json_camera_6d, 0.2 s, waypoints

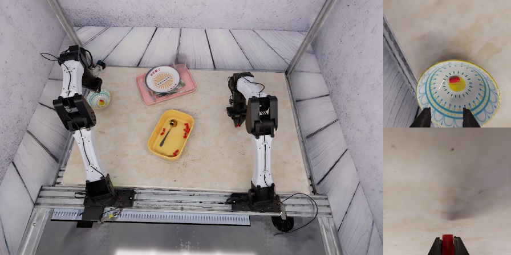R 226 -16 1061, 6 77 63, 99 -12 5, 11. L -476 -190 1065, -6 31 95, 91 42 -8, 30. Camera 951, 1 -48 -87
{"right": {"position": [0.226, -0.016, 1.061], "rotation": [-0.117, -0.624, 0.772, 0.991, -0.124, 0.050], "gripper": 0.011}, "left": {"position": [-0.476, -0.190, 1.065], "rotation": [0.419, -0.857, 0.301, 0.906, 0.416, -0.077], "gripper": 0.030}}

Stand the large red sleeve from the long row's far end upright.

{"right": {"position": [0.219, -0.012, 1.076], "rotation": [-0.111, -0.626, 0.772, 0.993, -0.096, 0.064], "gripper": 0.007}, "left": {"position": [-0.476, -0.191, 1.065], "rotation": [0.418, -0.857, 0.301, 0.906, 0.416, -0.077], "gripper": 0.031}}
